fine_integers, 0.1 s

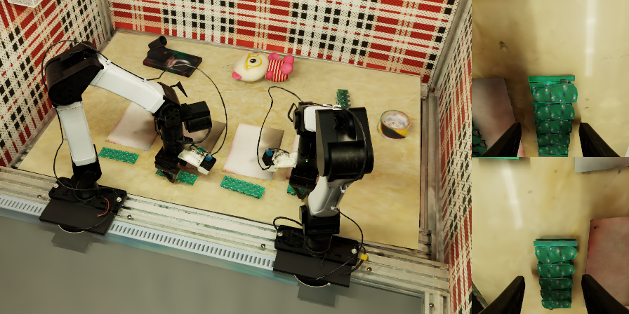R 164 -246 32, -3 -1 -100, 100 -6 -3, 58. L 139 103 23, 0 0 -100, -99 14 0, 58. Camera -705 -290 1068, 66 18 -73, 26 -97 0
16435,-24571,3209,-22782,-21481,427,5772,13915,10339,2256,-20626,23677,-85,5796

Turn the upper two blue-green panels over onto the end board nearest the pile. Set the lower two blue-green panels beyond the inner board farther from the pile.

16884,-24144,2313,-22880,-21455,271,5800,13573,10841,993,-20522,23734,96,5804
